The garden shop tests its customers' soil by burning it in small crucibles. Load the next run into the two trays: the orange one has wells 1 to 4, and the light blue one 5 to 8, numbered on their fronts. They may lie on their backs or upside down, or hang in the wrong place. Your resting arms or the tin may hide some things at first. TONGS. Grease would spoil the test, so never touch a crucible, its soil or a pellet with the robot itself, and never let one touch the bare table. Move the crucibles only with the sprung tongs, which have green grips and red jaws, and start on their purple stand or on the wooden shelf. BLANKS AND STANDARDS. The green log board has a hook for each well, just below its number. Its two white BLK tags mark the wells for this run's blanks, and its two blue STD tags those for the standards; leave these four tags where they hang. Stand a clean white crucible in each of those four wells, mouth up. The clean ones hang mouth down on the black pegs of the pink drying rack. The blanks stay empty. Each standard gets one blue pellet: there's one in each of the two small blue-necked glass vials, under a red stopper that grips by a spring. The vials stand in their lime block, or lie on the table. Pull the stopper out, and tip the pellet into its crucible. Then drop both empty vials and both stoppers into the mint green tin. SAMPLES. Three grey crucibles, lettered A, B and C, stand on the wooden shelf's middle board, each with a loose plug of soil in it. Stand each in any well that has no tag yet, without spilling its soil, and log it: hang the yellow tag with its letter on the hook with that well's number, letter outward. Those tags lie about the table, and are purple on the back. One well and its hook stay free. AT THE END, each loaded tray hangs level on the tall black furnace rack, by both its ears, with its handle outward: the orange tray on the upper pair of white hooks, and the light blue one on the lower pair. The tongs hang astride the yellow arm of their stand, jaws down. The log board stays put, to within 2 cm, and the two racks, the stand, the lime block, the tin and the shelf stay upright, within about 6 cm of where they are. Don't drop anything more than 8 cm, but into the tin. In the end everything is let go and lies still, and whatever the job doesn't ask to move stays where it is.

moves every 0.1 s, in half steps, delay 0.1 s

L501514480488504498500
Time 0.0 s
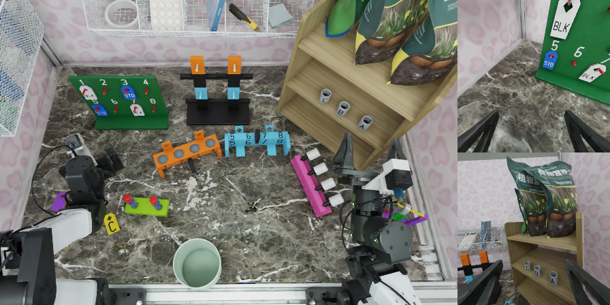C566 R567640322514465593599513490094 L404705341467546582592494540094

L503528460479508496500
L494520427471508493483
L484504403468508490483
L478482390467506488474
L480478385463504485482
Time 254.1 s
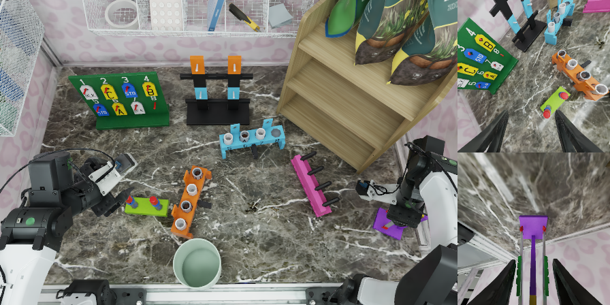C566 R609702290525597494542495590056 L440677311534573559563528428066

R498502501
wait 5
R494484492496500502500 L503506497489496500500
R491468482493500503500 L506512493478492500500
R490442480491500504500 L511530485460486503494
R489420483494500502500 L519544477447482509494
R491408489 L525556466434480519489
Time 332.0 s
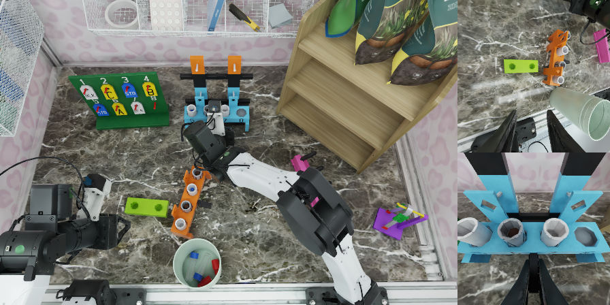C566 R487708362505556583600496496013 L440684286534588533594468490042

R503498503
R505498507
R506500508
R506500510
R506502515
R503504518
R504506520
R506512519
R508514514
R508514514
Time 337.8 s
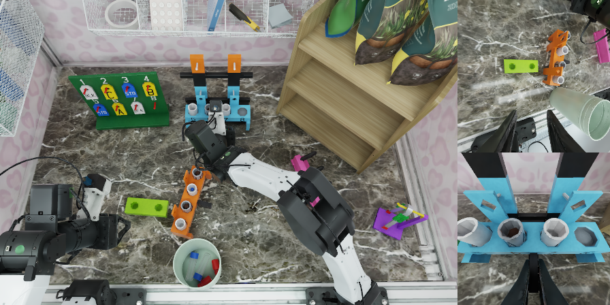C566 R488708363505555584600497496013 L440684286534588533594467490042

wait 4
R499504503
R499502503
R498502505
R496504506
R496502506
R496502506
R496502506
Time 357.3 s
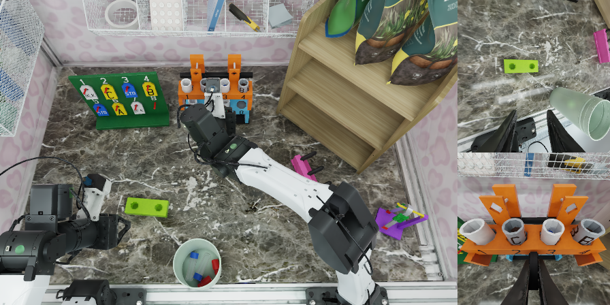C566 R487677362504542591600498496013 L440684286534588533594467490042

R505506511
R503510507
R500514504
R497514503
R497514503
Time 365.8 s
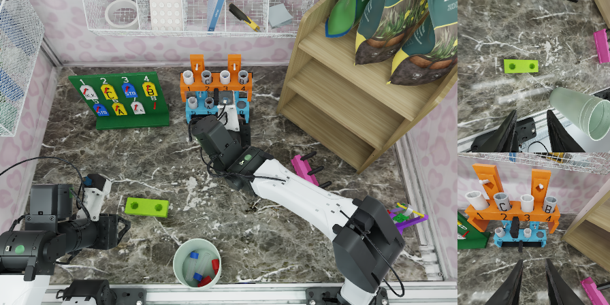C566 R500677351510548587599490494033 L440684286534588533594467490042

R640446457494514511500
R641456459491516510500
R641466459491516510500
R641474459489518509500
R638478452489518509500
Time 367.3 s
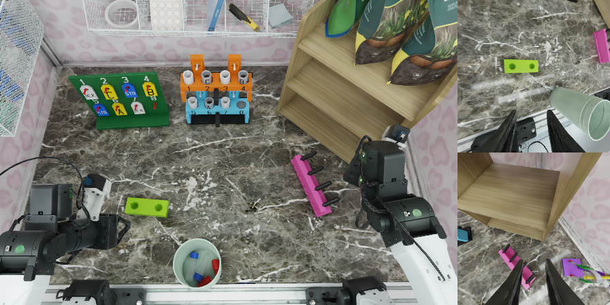C566 R579671320536566566588500452033 L440684286534588533594467490042

R538510435497512508500
R521496463504506505500
R514482486510504504500
R506478498512502502500
R503482501509500501500
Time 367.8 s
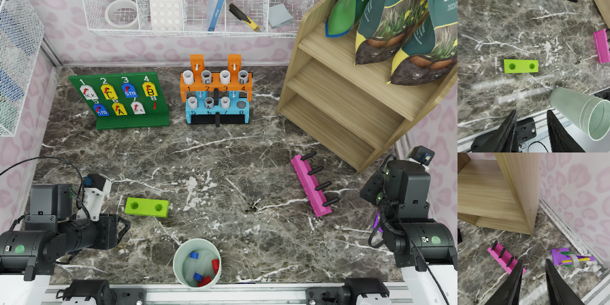C566 R587672311540568562583502444033 L440684286534588533594467490042

R499482503509498501500
R499482503509498501500
R499482503509498501500
R499482503509498501500
R499484503509500501500
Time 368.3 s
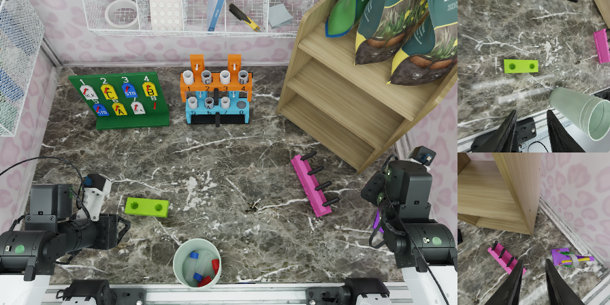C566 R587672311539567563583503444033 L440684286534588533594467490042

R499488503506500500500
R499492503
R500496500
hold
hold
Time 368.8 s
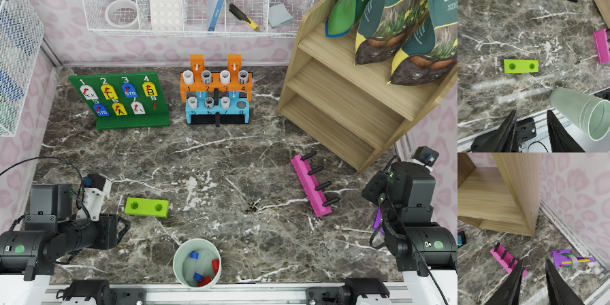C566 R587670311539566565583505445033 L440684286534588533594467490042

hold
hold
hold
hold
hold
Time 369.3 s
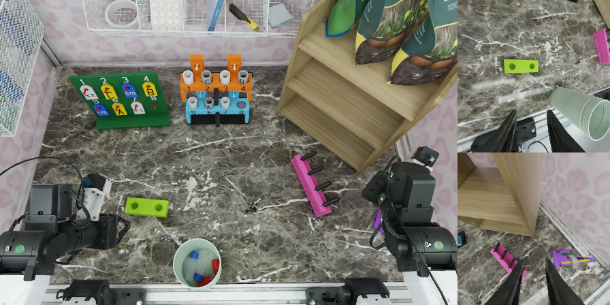C566 R587670311539566565583505445033 L440684286534588533594467490042

hold
hold
hold
hold
hold
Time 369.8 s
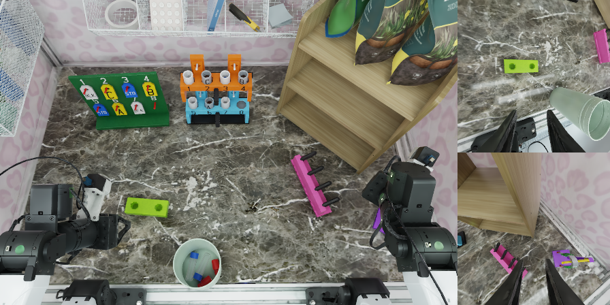C566 R587670311539565565583505445033 L440684286534588533594467490042

done
